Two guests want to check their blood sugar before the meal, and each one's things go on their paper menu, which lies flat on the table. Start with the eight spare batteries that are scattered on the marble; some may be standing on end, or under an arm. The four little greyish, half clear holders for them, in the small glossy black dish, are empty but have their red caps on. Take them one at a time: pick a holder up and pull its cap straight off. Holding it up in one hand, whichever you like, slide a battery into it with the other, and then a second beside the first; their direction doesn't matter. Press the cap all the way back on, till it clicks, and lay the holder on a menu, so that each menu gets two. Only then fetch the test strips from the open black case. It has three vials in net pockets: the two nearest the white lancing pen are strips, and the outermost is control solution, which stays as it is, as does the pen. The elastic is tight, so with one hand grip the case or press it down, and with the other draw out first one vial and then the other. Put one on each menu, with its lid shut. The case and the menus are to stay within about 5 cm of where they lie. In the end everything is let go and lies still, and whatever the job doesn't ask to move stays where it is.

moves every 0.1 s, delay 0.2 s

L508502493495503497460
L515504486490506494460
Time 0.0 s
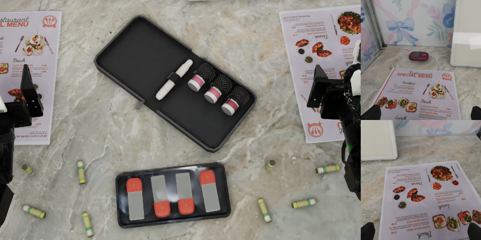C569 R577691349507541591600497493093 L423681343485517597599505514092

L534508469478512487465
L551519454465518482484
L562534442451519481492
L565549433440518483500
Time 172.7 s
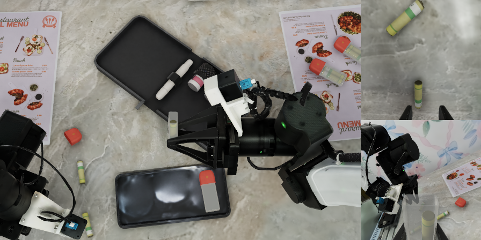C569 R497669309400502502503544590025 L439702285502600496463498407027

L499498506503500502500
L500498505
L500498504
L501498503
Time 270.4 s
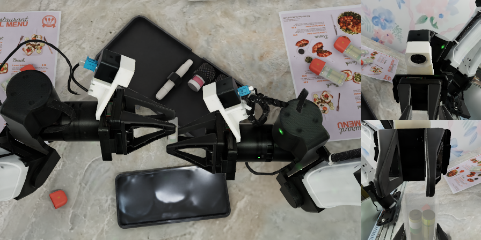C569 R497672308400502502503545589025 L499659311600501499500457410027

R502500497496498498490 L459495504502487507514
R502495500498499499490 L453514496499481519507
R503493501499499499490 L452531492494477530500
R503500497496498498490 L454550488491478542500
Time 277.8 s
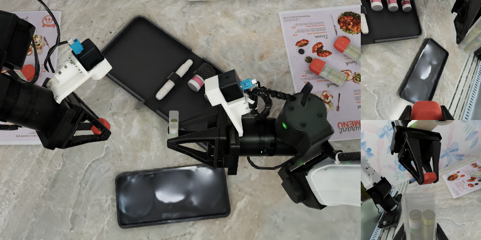C569 R497668309400501501502543590025 L477666314579561496539444427028

L550441517507510463490
L546459507506508475490
R500500500500501502490 L541475501505506484490
L533489498504503490490
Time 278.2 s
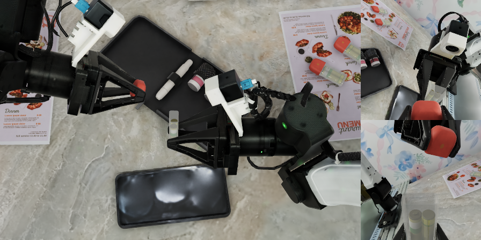C569 R497668309400501501502543590025 L491652321595530492514436424028

R500499500501501503490 L528497498504502493490
R500496501502502502490 L520502497504500495490
R500496502502501502490 L515505498505499496490
R500498502 L510504500505499497490
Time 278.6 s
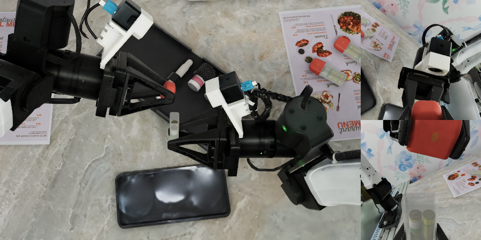C569 R497669309400500502501544590025 L500653318596524489507435425028

R500498501 L507501501506499497490
L506495503506499497490
L505495503506500497490
L505493502505500497490
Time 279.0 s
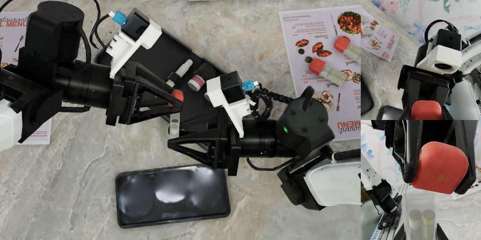C569 R497668309400499502501543590025 L501656318597524490508435425028

L504494502505500497490
L504495501505500498490
L504495501504500498490
L503495501504500498490
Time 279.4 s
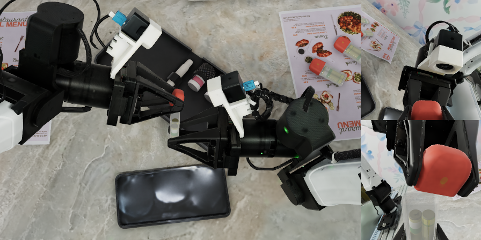C569 R497668309400499502501543590025 L502656318597523490508436424028

L502496501503500499490
L501497501
hold
hold
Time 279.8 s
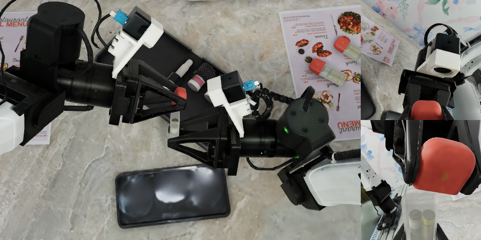C569 R497668309400499502502543590025 L503655318597522491507438422028

hold
hold
hold
hold
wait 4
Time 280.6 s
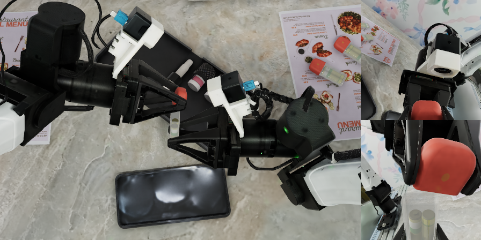C569 R497668309400499502502543590025 L503655318597523491507438422028

hold
hold
hold
L500501498500501500490
